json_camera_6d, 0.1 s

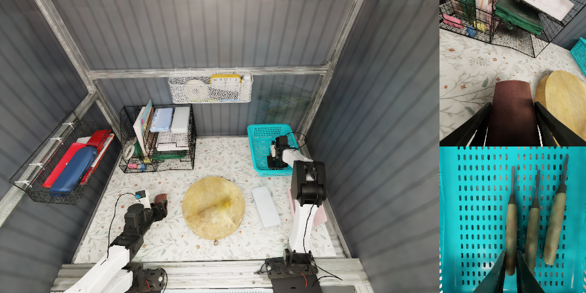R 306 105 1057, 2 31 95, 100 -3 -1, 14. L -284 266 858, 12 -30 95, 93 -29 -21, 66. Camera 899, -3 -65 -76
{"right": {"position": [0.306, 0.105, 1.057], "rotation": [-0.026, -0.950, 0.311, 1.000, -0.030, -0.007], "gripper": 0.014}, "left": {"position": [-0.284, 0.266, 0.858], "rotation": [-0.335, -0.910, -0.243, 0.935, -0.288, -0.209], "gripper": 0.066}}

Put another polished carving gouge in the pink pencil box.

{"right": {"position": [0.306, 0.088, 1.034], "rotation": [-0.020, -0.953, 0.302, 1.000, -0.026, -0.016], "gripper": 0.000}, "left": {"position": [-0.284, 0.266, 0.858], "rotation": [-0.335, -0.911, -0.243, 0.935, -0.288, -0.209], "gripper": 0.050}}
